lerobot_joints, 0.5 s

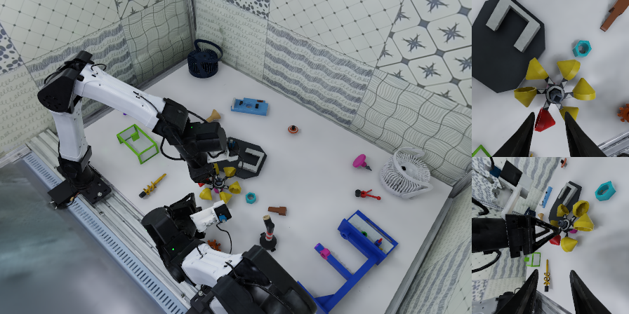R joints 87 63 12 15 49 93, 138 -57 106, 77 50 -39, -8 -54 -84, 43. L joints -57 104 74 -44 -8 -21, 242 -11 80, 24 -15 -96, -55 -83 -1, 43. Camera -112 -423 856, 46 40 -79, 66 -75 0
{"right_j1.pos": 86.7, "right_j2.pos": 62.7, "right_j3.pos": 12.1, "right_j4.pos": 15.0, "right_j5.pos": 49.1, "right_j6.pos": 92.9, "right_grip.pos": 48, "left_j1.pos": -57.4, "left_j2.pos": 104.0, "left_j3.pos": 74.1, "left_j4.pos": -43.7, "left_j5.pos": -8.1, "left_j6.pos": -20.5, "left_grip.pos": 48}

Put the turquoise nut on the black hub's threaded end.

{"right_j1.pos": 86.7, "right_j2.pos": 62.7, "right_j3.pos": 12.1, "right_j4.pos": 15.0, "right_j5.pos": 49.1, "right_j6.pos": 92.9, "right_grip.pos": 48, "left_j1.pos": -57.7, "left_j2.pos": 101.5, "left_j3.pos": 75.2, "left_j4.pos": -43.8, "left_j5.pos": -9.0, "left_j6.pos": -20.3, "left_grip.pos": 47}
